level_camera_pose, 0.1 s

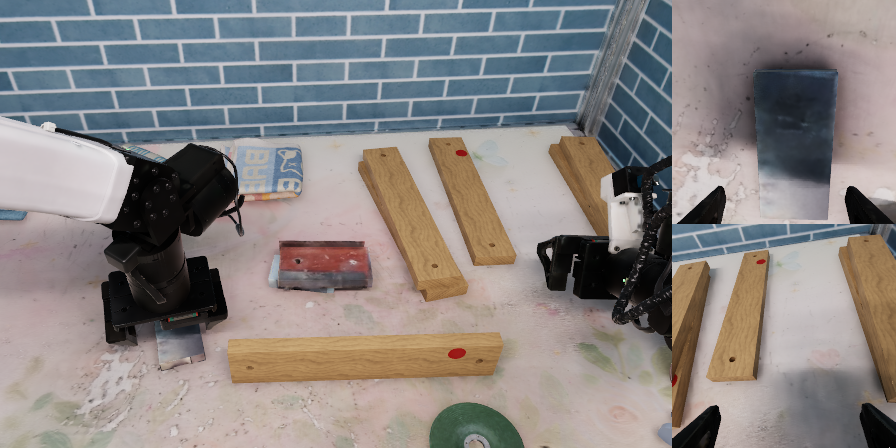R 317 482 506, -14 48 87, 99 10 10, 94. L -175 524 408, -9 98 20, 95 2 31, 79. Camera 561, 2 66 75, 100 -3 0
R579621377486548587599510510094 L456631352491598520595502531079

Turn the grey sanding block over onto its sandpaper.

L457633354492597522595500531078
